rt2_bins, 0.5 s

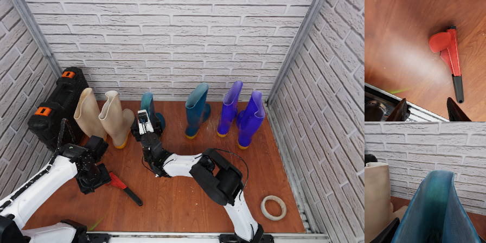R 433 92 226, 97 23 4, 23 -97 6, 73. L 184 252 114, 3 3 -100, 56 -83 -1, 51. Camera -114 -58 892, 62 -1 -78, 0 -100 1

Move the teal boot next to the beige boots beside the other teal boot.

0 105 96 176 128 125 104 20 128 128 128 128 128 128 115
